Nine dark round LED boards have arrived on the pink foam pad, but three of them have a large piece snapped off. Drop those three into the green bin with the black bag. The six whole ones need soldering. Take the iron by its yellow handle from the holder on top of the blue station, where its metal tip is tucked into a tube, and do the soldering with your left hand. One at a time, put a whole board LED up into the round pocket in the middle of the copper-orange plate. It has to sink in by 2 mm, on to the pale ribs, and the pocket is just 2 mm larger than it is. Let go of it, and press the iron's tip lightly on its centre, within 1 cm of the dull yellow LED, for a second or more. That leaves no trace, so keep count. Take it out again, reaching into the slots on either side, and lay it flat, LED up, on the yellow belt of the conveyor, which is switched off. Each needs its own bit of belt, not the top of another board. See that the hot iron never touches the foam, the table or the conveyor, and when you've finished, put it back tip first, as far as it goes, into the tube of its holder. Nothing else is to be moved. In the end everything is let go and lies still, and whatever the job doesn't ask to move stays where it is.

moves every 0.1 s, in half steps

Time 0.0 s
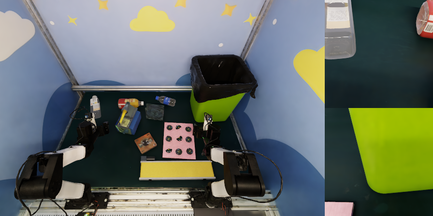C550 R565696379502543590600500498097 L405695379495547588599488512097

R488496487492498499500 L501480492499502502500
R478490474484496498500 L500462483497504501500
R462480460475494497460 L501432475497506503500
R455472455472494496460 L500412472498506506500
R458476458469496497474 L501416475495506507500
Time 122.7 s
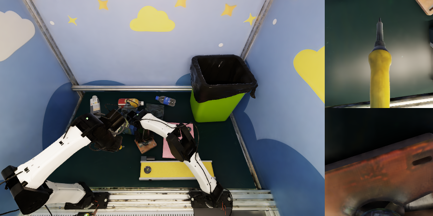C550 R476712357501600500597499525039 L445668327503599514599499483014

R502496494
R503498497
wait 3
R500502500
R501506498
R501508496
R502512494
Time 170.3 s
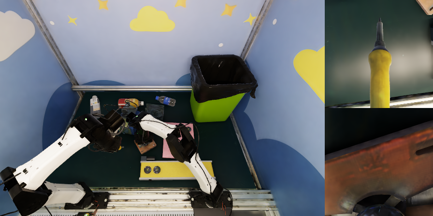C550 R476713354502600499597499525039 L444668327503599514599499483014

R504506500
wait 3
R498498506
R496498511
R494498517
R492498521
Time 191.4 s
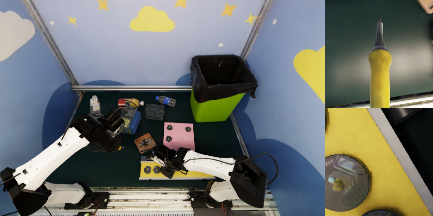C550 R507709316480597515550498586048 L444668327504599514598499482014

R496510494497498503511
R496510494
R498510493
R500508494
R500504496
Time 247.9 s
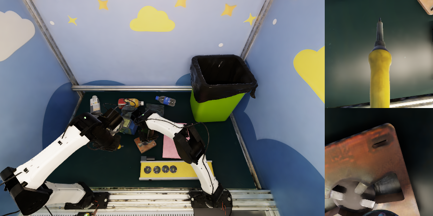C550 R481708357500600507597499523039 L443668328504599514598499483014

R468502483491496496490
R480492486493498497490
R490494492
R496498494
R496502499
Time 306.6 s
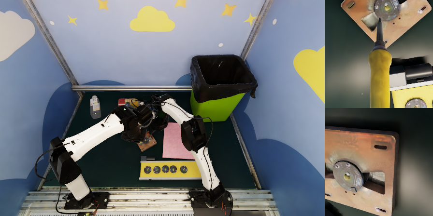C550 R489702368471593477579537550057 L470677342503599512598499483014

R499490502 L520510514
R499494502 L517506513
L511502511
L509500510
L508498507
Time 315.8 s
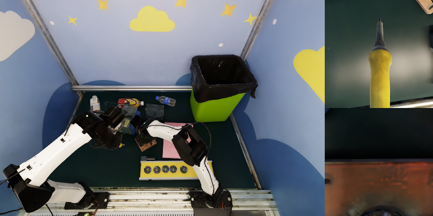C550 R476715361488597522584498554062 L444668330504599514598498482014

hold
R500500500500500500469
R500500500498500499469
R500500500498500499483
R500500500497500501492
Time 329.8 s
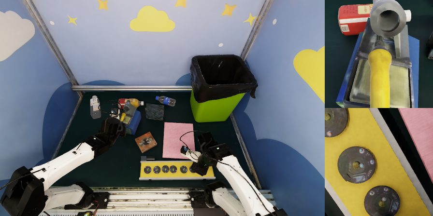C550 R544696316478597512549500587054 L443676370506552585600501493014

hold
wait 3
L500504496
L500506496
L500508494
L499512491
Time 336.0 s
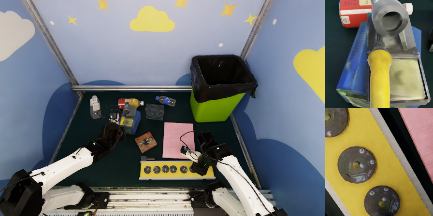C550 R544696316478597512549500587054 L442680366506551586600500494014

L495508496
L494510498
L494512498
L493514497
L493516497
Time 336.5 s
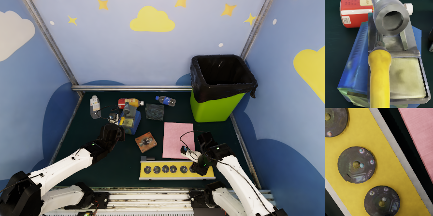C550 R544696316478597512549500587054 L442680365506551586600499494014

L494514498
L496512499
L496512500
L496512500
L498512499
L497512501
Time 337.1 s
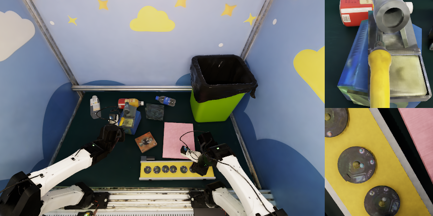C550 R544696316478597512549500587054 L441680365506551586600499493014

L497508501
L497508501
L497506501
L500506500
L500504500
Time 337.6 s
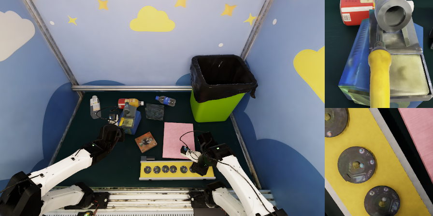C550 R544696316478597512549500587054 L441681365506552585600499493014

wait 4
L499500497
L500500494
L499500491
L499498487
L495494485
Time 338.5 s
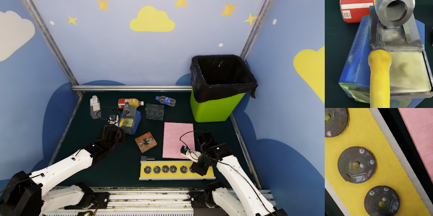C550 R544696316478597512549500587054 L441682365506552585600500493014

L494490481
L495492479
L494496476
L492498476
L492498476
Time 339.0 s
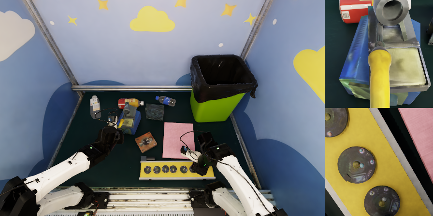C550 R544696316478597512549500587054 L441681362508551586600499492014

L490498477
L490498477
L490500475
L490498475
L490498475
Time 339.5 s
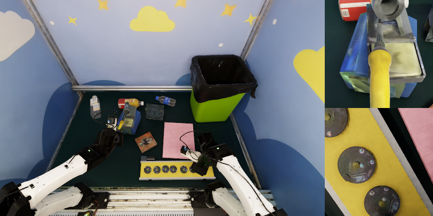C550 R544696316478597512549500587054 L441680359508551586600499491014

L488500474499494502490
L489500472499494502490
L489500472499494502490
L487498473497494501490
L486500475497492501490
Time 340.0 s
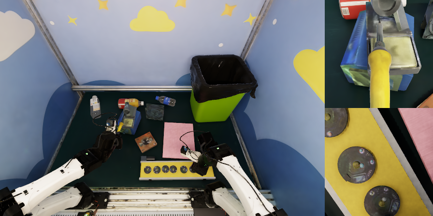C550 R544696316478597512549500587054 L441679355509551586600499491014

L487500473497492503490
L487502473497494503490
L485502473499494504490
L485500473499492502490
L500496478499488504490
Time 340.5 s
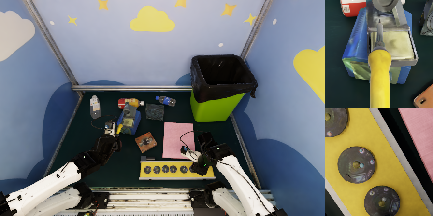C550 R544696316478597512549500587054 L441678350509550586600499490014

L511492487497482503490
L519484494497476503490
L523464502503470499490
L522460504505468498490
L516458502507466498490
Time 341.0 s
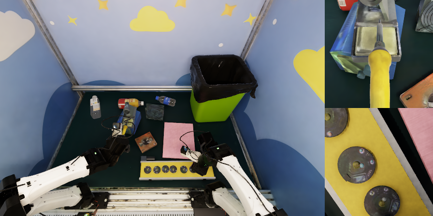C550 R544696316478597512549500587054 L450677350502553585600500498014

L501466503506470500490
L497470501504472501490
L492474499503474503490
L499474497503478503490
L495478496505482504490
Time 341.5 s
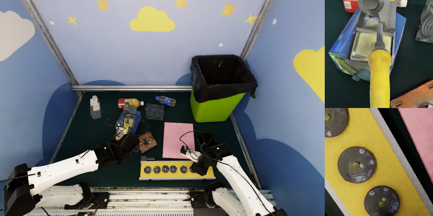C550 R544696316478597512549500587054 L454674350494553584600498508014

L485484499504486506490
L480486503504488506490
L481486506504490506490
L482484508504492506490
L483486511504492506490
L482486513504492506490
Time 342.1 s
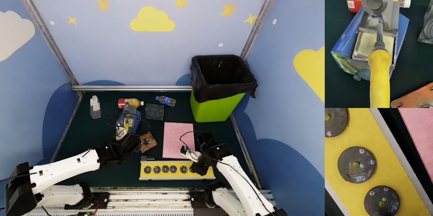C550 R544696316478597512549500587054 L453674351492553584599498511014

L487486512504494506490
L489486513504494506490
L489488511504494506490
L489488511504496506490
L490486509502496505490
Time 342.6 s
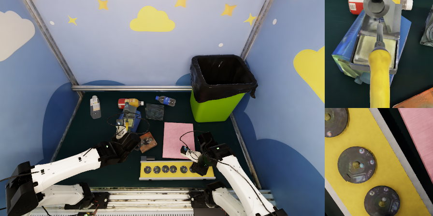C550 R544696316478597512549500587054 L453674352491553585599499512014

L489486507502496505490
L490488503502496505490
L490488503502496505490
L490488503502496505490
L490488503502496505490
L492488503502496505490
L491490501502496505490
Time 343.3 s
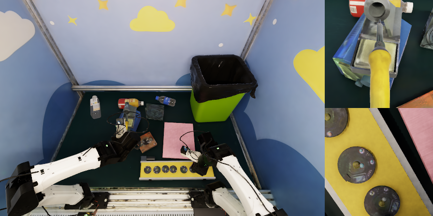C550 R544696316478597512549500587054 L453673353490552585599499512014

L491496501
L492500499
L494500498
hold
hold
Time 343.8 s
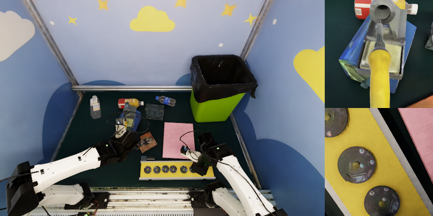C550 R544696316478597512549500587054 L451672353488551585599501514014

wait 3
L504502501503500499490
L504504501505500498490
L505504504
L506504507
L503510508
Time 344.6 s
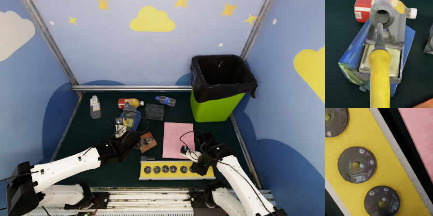C550 R544696316478597512549500587054 L452672354488550586599500514014

L503512508
L503510508
L501510509
L501510509
L501510509
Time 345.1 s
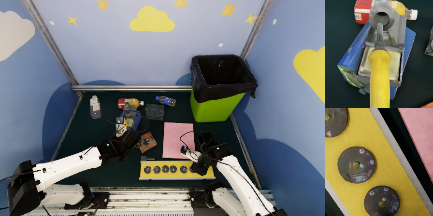C550 R544696316478597512549500587054 L452672355487549586599501515014

L503510508
L503512508
L504512506
L505510504
L506512502
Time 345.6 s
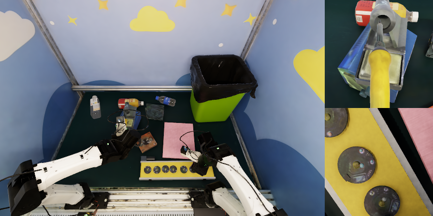C550 R544696316478597512549500587054 L452672356486549586599501515014

L506512502
L504512501
L504512500
L503512497
L503510497
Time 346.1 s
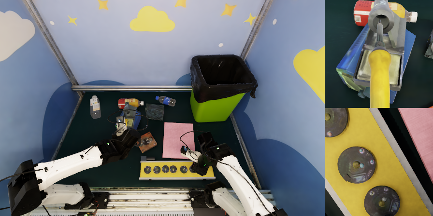C550 R544696316478597512549500587054 L452672357487549586599500515014

L503508499
L501504498
hold
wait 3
L499500502
L498502506
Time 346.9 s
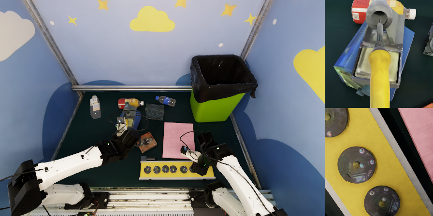C550 R544696316478597512549500587054 L452673356488549586599500514014

L497502507
L499502508
L502502507
L503502508
L503502510
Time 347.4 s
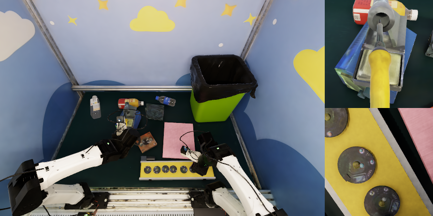C550 R544696316478597512549500587054 L451673358487549586599500514014

L503502510
L503502510
L503502510
L503502510
L503502510
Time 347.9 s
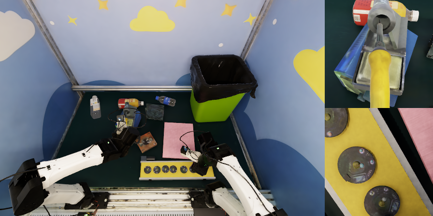C550 R544696316478597512549500587054 L451674359487549586599500514014

L503502508
L503500508
L503500510
L503502510
L503502510
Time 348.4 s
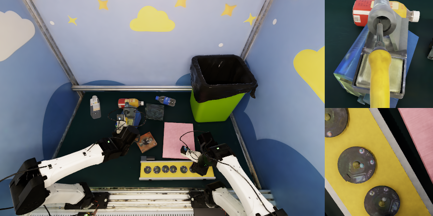C550 R544696316478597512549500587054 L451674361487550586599501514014

L503500510
L503500510
L503500510
L503500508
L504500506
